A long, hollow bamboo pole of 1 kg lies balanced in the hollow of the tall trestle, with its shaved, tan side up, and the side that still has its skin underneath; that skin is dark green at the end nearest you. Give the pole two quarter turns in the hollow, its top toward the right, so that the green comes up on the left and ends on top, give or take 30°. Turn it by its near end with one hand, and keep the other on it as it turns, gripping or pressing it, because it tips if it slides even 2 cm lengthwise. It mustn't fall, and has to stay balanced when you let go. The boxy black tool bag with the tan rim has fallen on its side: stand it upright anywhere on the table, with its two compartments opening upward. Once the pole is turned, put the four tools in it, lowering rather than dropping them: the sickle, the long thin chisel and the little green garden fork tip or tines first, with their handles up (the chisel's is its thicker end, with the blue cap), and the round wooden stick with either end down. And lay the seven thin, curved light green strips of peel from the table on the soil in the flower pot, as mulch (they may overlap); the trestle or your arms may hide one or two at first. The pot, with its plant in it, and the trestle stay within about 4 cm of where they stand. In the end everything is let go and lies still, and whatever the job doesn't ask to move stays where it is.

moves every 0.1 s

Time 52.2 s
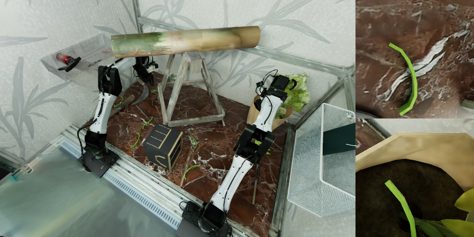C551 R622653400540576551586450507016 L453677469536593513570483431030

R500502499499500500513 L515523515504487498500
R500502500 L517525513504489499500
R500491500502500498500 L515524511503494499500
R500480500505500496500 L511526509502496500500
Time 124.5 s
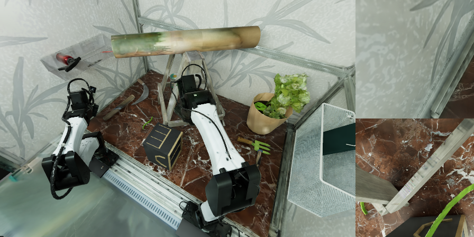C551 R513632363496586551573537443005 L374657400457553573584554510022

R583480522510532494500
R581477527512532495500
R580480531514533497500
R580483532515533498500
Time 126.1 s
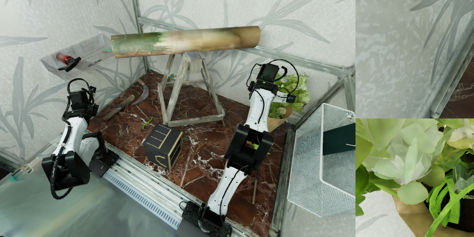C551 R609630391560564549478571434005 L374657400457553573584554510022

R537509508503511500500
R527519506498508501500
R515526503494505503500
R510528500493504503500
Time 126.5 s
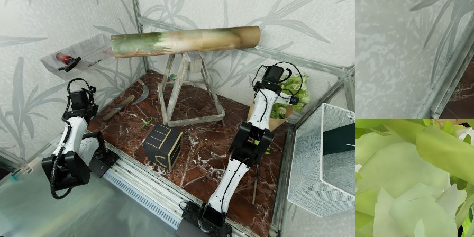C551 R618635395562564545473571435005 L374657400457553573584554510022

R506526498493503503500
R504524498493502503500
R505517499495502502500
R506513499496502501500
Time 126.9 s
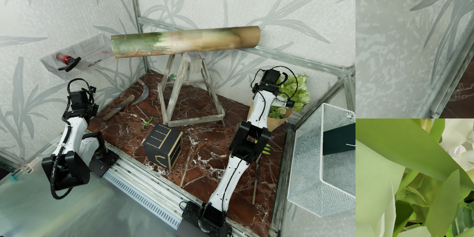C551 R619645397559570540470565431005 L374657400457553573584554510022

R505506497498502500500
R504501496
R503498495
R502498496
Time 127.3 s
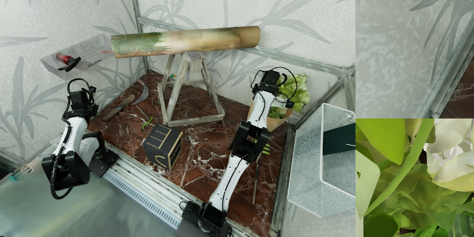C551 R619647397558571539469564430005 L374657400457553573584554510022

R502498496
R502498496
R502498496
R502497496
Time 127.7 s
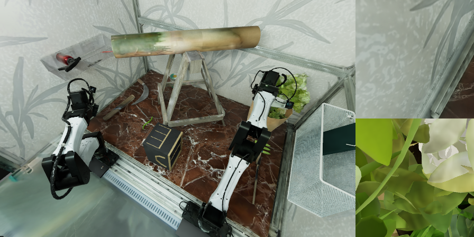C551 R619648396558572539469564429005 L374657400457553573584554510022

R502495497
R502493498
R502493498
R501493499
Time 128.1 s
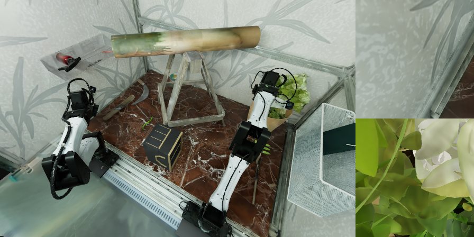C551 R619648396559572538468563429005 L374657400457553573584554510022

R501493499
R500493500
R500494500
R500494500
R500494500501500500514
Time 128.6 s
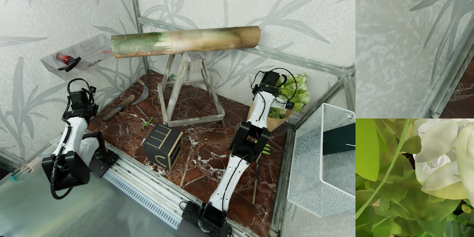C551 R620648396559571537468563429007 L374657400457553573584554510022

R500494500501500500514
R500495501501500500510
R500495501
R498484500503500497500
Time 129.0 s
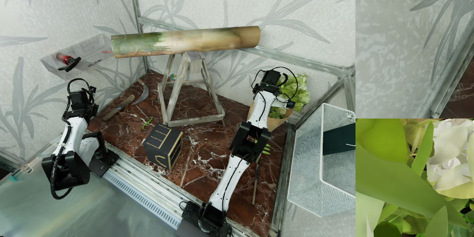C551 R620646396560570539469565431018 L374657400457553573584554510022

R497475499505500496500
R485464494506498494500
R476455492508496493500
R453460490505491495500
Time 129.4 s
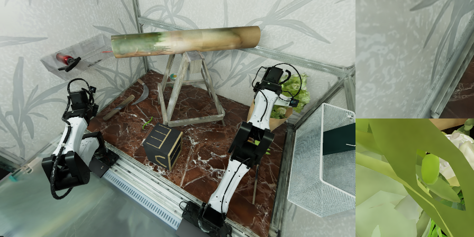C551 R616635391562566542471569434018 L374657400457553573584554510022

R434465494502486496500
R420480494497482498500
R416493493493479499500
R417504488490479500500
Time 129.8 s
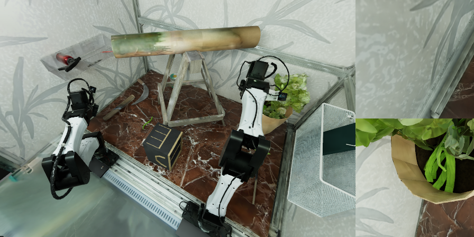C551 R594624387557564552483571431018 L374657400457553573584554510022

R419509483488478501500
R418514478487478501500
R418516475486477501500
R420520472486477500500
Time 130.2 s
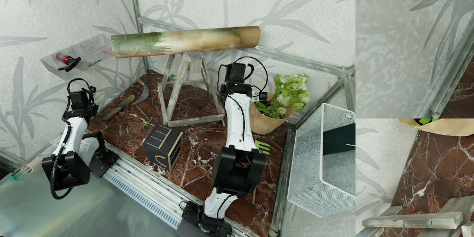C551 R565623379544568558500565424018 L374657400457553573584554510022

R422522471486477499500
R423526470485478498500
R424526470485479496500
R424526475487480493500
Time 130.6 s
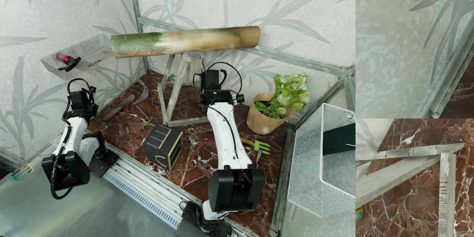C551 R538625370530573561521558421018 L374657400457553573584554510022

R426526478488482491500
R425525488491485489500
R425523497493487488500
R424527506494487487500
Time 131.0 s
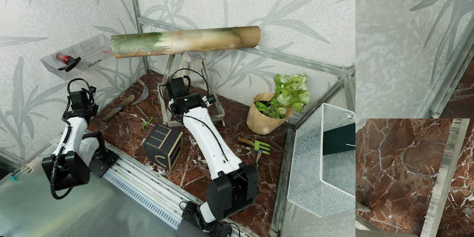C551 R514627365523574564540552425018 L374657400457553573584554510022

R423529514494486487500
R427531516493485487500
R429532516493484488500
R439534514491484489500
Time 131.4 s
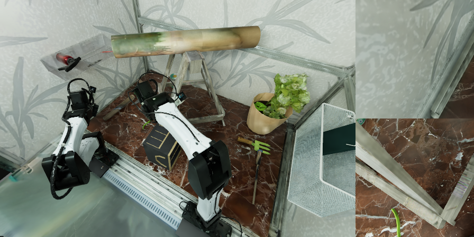C551 R488633370518574565557546432018 L374657400457553573584554510022

R447536511490483488500
R455538509488482488500
R457540507487480489500
R455547507485477489500
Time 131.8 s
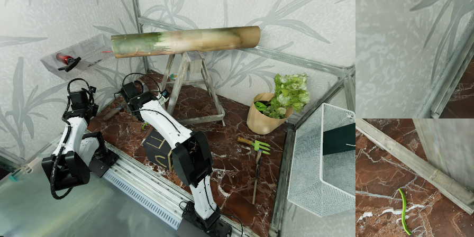C551 R471640375513576564572537441018 L374657400457553573584554510022

R452554506483474490500
R451559506482472490500
R453563505482472491500
R457565505483472492500
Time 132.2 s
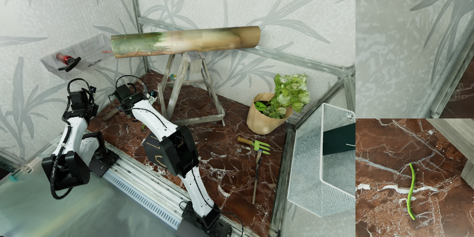C551 R460650379506581558584528453018 L374657400457553573584554510022

R460566506484473493500
R471563506486480494500
R481559506489487496500
R490545502492492497500
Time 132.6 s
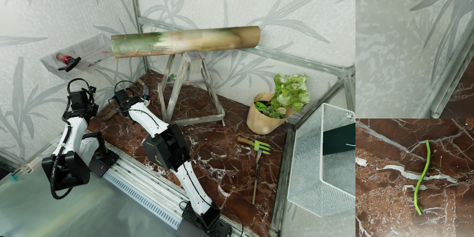C551 R451664382500587550593519467018 L374657400457553573584554510022

R492532500494494498500
R494525499495496498500
R495525498495496498500
R495525498495497498500
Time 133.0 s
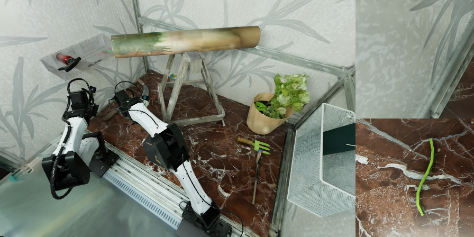C551 R450665382499587549593519469018 L374657400457553573584554510022

R496526498495497498500
R496524498495497498500
R497515498497498499500
R498505499
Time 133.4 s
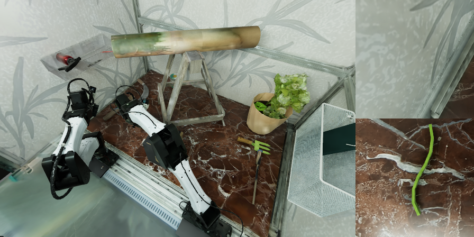C551 R450672381500589545594516470018 L374657400457553573584554510022

R499498500
R500497500
R500498500
R501498499
R501498499
R501498499
R501498499
R501499499
R501498499
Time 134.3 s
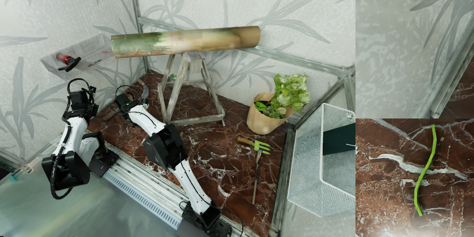C551 R449672382499589546594516471018 L374657400457553573584554510022

R501499499
R501498500
R501497500
R501497500
R500497500
R499499508509506498511
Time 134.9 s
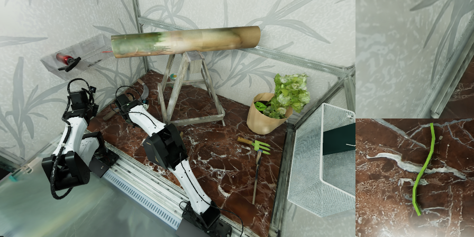C551 R449673382500589546594516470021 L374657400457553573584554510022

R498501515517511496511
R498510519523515493506
R494516520526516492500
R494526521520512494500
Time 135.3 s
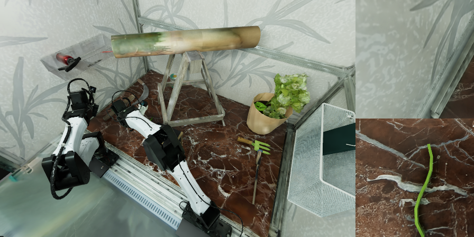C551 R448675385509579560592516464028 L374657400457553573584554510022

R497538522513508494500
R504546521505505495500
R507545519500503495500
R509533517500502497500
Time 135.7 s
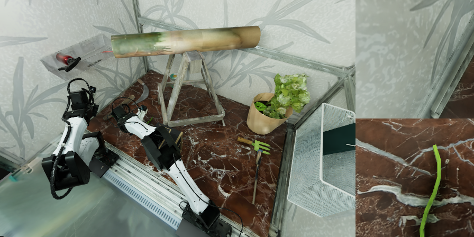C551 R447684388514576564591515462028 L374657400457553573584554510022

R508522516501502498500
R504514511
R500513507
R499514504
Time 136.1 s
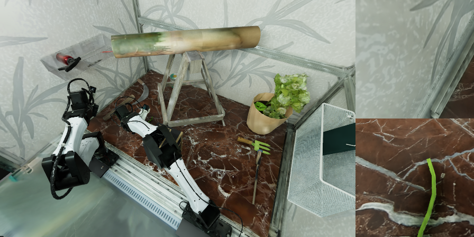C551 R450686392515575564590516460028 L374657400457553573584554510022

R499514504
R500514503
R500514503
R501513502
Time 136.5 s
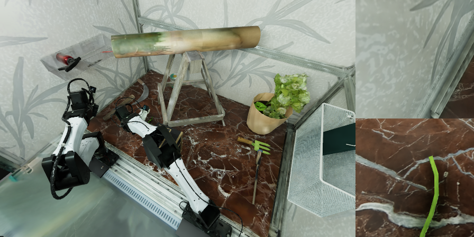C551 R450689392515576564591515461028 L374657400457553573584554510022

R501507502
R500500502
R500496502
R500496501
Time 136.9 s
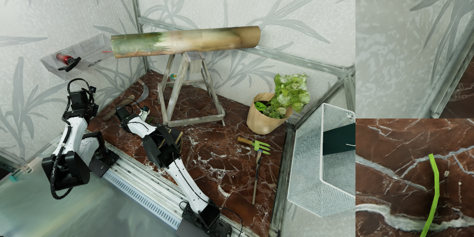C551 R450690393516575564591514461028 L374657400457553573584554510022

hold
hold
R501499500500500500477
R500499500500500500477
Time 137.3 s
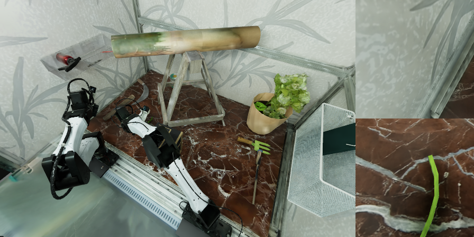C551 R450690393517575564591514460017 L374657400457553573584554510022

R500499499500500500489
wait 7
R502489496498500499500
R504479491497500498500
R506460483496500497500
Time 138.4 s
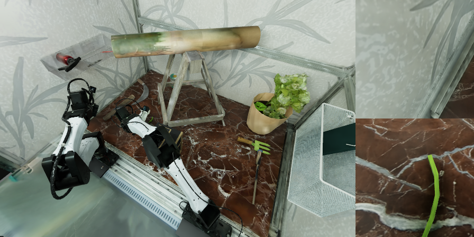C551 R451690391518576562591511460003 L374657400457553573584554510022

R505441478
R506420469
R507408463
R513413458501501503500
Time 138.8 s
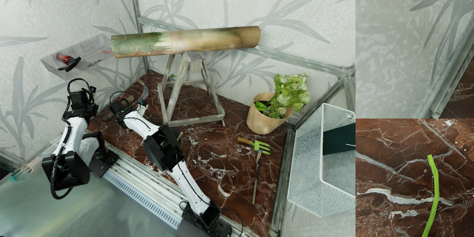C551 R452669384517576563592511462003 L374657400457553573584554510022

R520429456
R529448455497502500500
R534457455495502498500
R535462457496502499500
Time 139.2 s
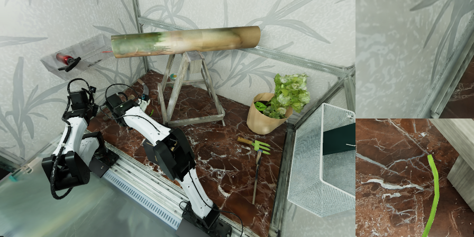C551 R459650372517577562592511461003 L374657400457553573584554510022

R533462462497501500500
R534468465497501500500
R534472468496502501500
R541477468495502500500
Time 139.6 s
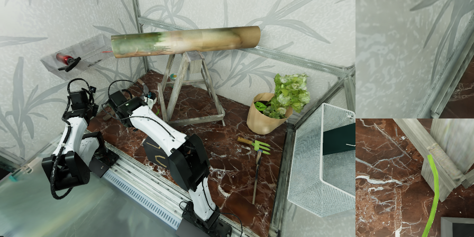C551 R469639362517577562591511461003 L374657400457553573584554510022

R549478467493503501500
R560479469492503502500
R566479473491503503500
R572484481490503504500
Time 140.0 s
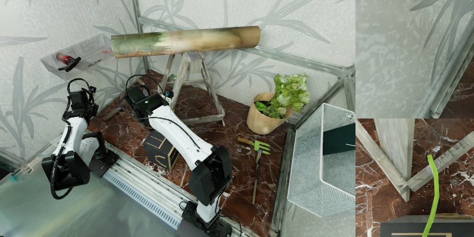C551 R489630356520579558588511454003 L374657400457553573584554510022

R573488488489502504500
R573493499490502505500
R570495508492501506500
R567496518496499506500
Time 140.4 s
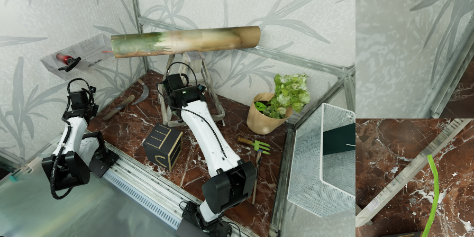C551 R514626358523583551582511445003 L374657400457553573584554510022

R564495526499498506500
R561492535505496505500
R559490543508495504500
R559494549509494502500
